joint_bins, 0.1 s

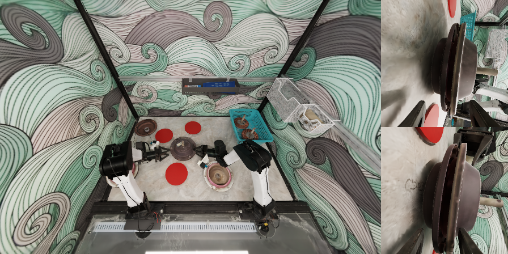R joints 28 126 47 58 -43 -105, 352 20 46, 27 93 -26, 7 25 97, 41. L joints 14 112 42 4 73 -25, 337 222 53, 35 -90 -25, 10 -23 97, 57. Camera -55 60 795, 65 0 -76, 0 -100 0

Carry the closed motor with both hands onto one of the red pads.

128 128 128 128 128 128 114 124 129 126 141 126 118 163
